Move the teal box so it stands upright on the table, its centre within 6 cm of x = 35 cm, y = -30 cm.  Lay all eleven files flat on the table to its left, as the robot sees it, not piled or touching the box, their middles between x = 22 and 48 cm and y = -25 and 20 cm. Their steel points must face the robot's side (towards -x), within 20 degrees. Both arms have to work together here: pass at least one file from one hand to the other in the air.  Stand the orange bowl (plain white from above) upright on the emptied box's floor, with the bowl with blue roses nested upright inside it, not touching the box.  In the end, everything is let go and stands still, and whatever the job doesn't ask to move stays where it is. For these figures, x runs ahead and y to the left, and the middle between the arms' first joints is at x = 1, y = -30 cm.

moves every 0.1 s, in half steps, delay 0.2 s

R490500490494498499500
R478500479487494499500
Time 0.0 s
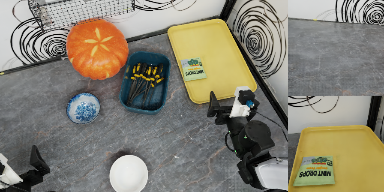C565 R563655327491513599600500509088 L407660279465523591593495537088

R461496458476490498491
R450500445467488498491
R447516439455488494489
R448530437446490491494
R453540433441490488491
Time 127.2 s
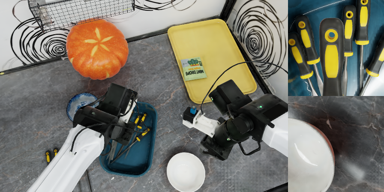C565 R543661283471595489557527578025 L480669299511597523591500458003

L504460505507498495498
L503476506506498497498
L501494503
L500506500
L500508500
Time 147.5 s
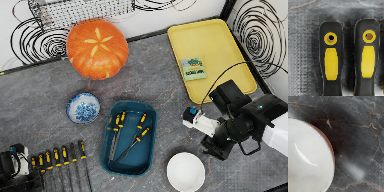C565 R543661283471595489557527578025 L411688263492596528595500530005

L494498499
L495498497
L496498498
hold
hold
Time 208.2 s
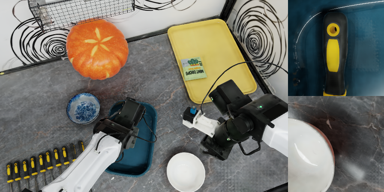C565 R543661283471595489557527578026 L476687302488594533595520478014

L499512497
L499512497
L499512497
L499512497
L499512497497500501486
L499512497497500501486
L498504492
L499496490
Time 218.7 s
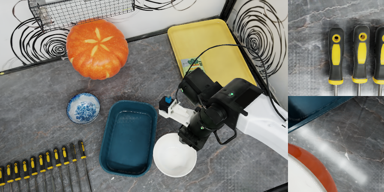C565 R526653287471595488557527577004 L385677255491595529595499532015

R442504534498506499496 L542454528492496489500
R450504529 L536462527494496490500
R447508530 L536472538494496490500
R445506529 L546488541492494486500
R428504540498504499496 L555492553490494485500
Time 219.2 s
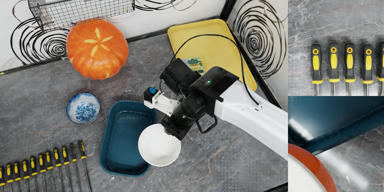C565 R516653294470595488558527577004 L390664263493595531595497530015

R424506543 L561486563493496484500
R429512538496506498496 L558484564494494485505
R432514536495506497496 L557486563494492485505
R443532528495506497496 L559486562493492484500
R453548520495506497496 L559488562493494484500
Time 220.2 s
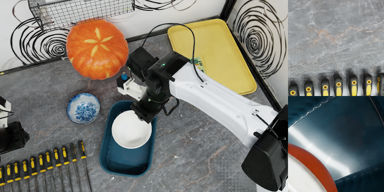C565 R497659306471595487559529575004 L411659290507596527595485529019

R485504506 L559490558490494485500
R488506505 L545496534491494488500
R494508503 L541500525490494490500
R499506502 L539502521490494490500
L536500529491496491500
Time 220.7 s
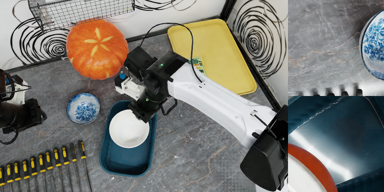C565 R495659306470594488560529575004 L421656303514595527593478528023

L530502524492496493500
L529510514492498493500
L523518508491498495500
L519520506493496496500
L518520510493496496500
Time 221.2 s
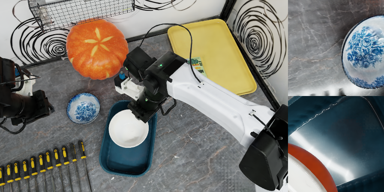C565 R495659306470595488560529575004 L426656308517595526592475530023

L518518510495498497500
L516518513
L516518513
L513512514
L511508513
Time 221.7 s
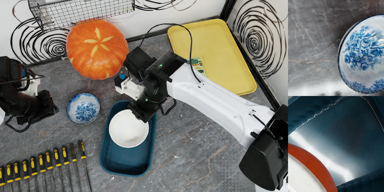C565 R495659306470595488560528575004 L428659309518596523592475531023

L508504511
L509502509
L507502508
L507502508
L506502506
L504504502
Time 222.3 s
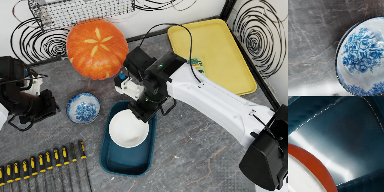C565 R495659306470595488560528575004 L429660310519596523592475531023

hold
hold
hold
hold
R499520497 L503520504
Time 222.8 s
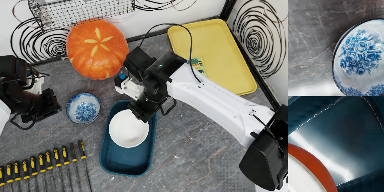C565 R495659306470595488560528575004 L429661311519596523591474532023

R497538496 L508540511
R497554496 L510558515
R496558495 L512574516
R493560501 L512576516
R491562504 L510572519
R492558507 L507556516
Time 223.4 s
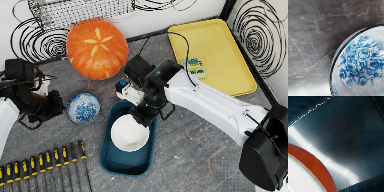C565 R495667305471595487560528575004 L431668313519596522591474531023

R493554508 L504544514
R494540506 L501528507
R494532506 L498516504
R495520504 L498514499
R496514503 L497512496
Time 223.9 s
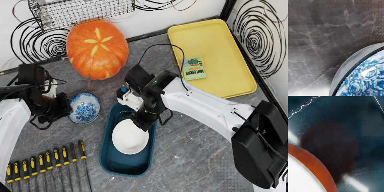C565 R495676305471595487560528575004 L433676316520595523591474531023

R500512500 L498512495
R501510498 L498512495
R503510499 L498510495
R501508498 L499506497
R501506498498502499514 L499504497500500500476
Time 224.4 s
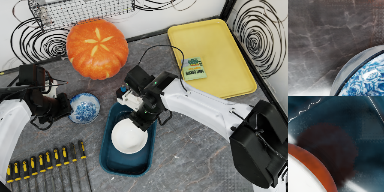C565 R494677305470595488560528575004 L433677316520595523591474531023

R501504498498502499514 L498502499500500500476
R501502498500500500511 L498500499500500500492
L497502496
R504502497 L497502496
L497502496
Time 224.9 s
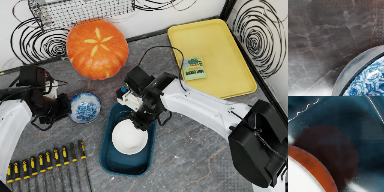C565 R494678306470595488560529575016 L433678316520595523591473531003

L497502496
hold
R510470503 L497474496
R519442506 L497444496
R539414508 L496400498
R552386513 L498358504
R568388513504500505500 L504350509506500497498
R577402506504498505500 L510368499503502495498
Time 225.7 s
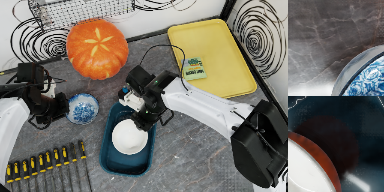C565 R496677304472595486561529574016 L432675314517596520592477533003

R584430494 L511426483495502493498
R589452483 L512472479490502492498
R591462480498494499500 L512494479490502492498
R589462483 L512492491497502494498
R587458484 L511482501503502495498
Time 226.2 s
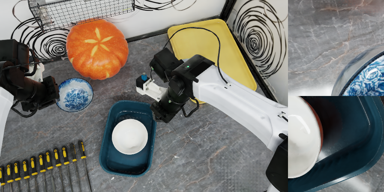C565 R511661306470595488562529573016 L431654316516596523592477532003

R584456485501494503500 L509476505506502494498
R560466487502494501500 L511476506506502494498
R553470486500494500500 L510480508506502494498
R550474484500494500500 L509490505503502495498
R553474483 L506498501
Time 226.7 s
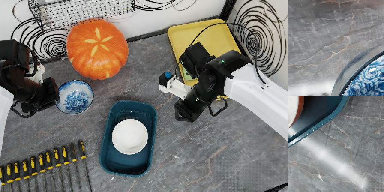C565 R526656305469595489562528573016 L432653315517596522592477533003

R546474487 L503502499
R539476487 L502504501
R533480486
R531482485
R528480486
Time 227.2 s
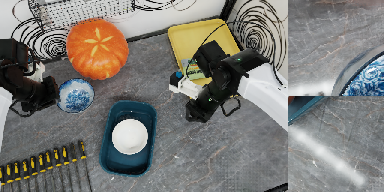C565 R533654304470595489561528574016 L433652316519596522591475532003

R526480487
R525480488
R526480487
R520482488
R516484488
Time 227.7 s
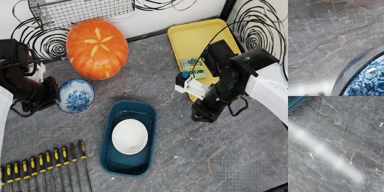C565 R537652304470595489561528574016 L433653316519596522591475532003

R510486490
R509486489
R509486489
R509486489
R508488490
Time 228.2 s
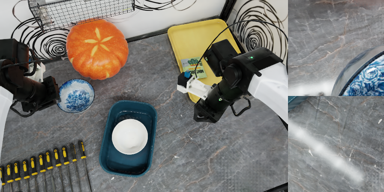C565 R539652304470595488560528575016 L433653316519596522591475532003

R506492494
R502498496
hold
hold
hold
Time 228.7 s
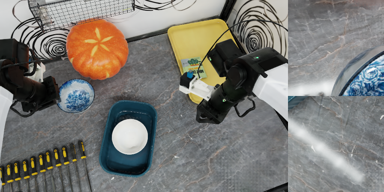C565 R540650302470595488560529575016 L433653316519596522591475532003

hold
L520498488501502498498
L542498478501506498498
L563496464501512498498
L576476462508514498498
L578460466514512496498
L575458468515510494498
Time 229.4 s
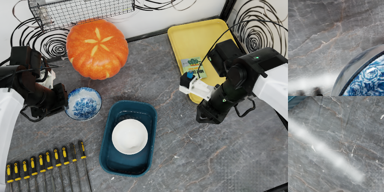C565 R540650302470595488560529575016 L439658311520597516593476529003

L572464469513510493498
L574474465510510494498
L574480461507510495498
L574478461507508492498
L550476475507504492498
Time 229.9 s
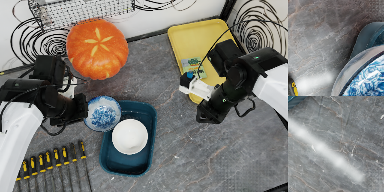C565 R540650302470595488560529575016 L455655304523596516595474516003

L542476478507502492498
L538480480506502494498
L537482475505502496498
L532482479505502496498
L526486482506500494498
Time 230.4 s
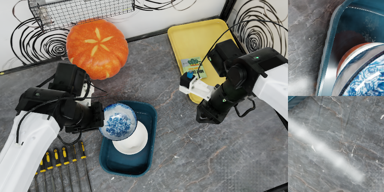C565 R540650302470595488560529575016 L466655299526595515596472510003

L515492485506498494498
L511496488505496496498
L509494491505496496498
L510494494506496497498
L511494492506498497498
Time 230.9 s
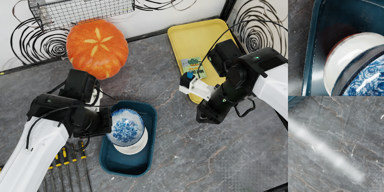C565 R540650302470595488560529575016 L471657296527595514596472507003

L512494491506498497498
L507488492506498497498
L503482495506496497498
L500478496506496497498
L500478496505496496498
